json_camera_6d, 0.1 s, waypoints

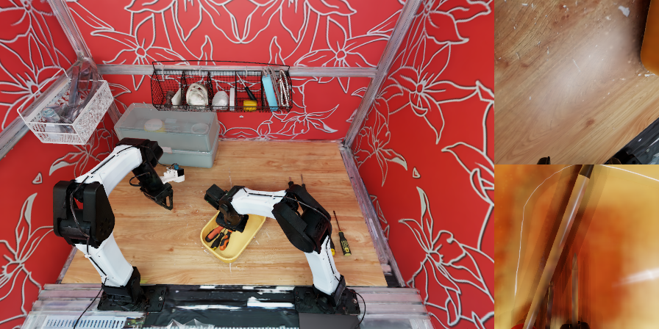R -57 239 897, -6 53 85, 93 34 -15, 3. L -285 143 821, 26 78 57, 76 20 -62, 35. Camera 850, 1 -66 -75
{"right": {"position": [-0.057, 0.239, 0.897], "rotation": [0.364, -0.779, 0.510, 0.930, 0.338, -0.147], "gripper": 0.003}, "left": {"position": [-0.285, 0.143, 0.821], "rotation": [0.596, -0.591, 0.543, 0.760, 0.198, -0.619], "gripper": 0.035}}

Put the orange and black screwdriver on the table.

{"right": {"position": [-0.058, 0.231, 0.889], "rotation": [0.367, -0.773, 0.517, 0.928, 0.341, -0.149], "gripper": 0.000}, "left": {"position": [-0.285, 0.143, 0.821], "rotation": [0.591, -0.593, 0.547, 0.765, 0.196, -0.614], "gripper": 0.035}}
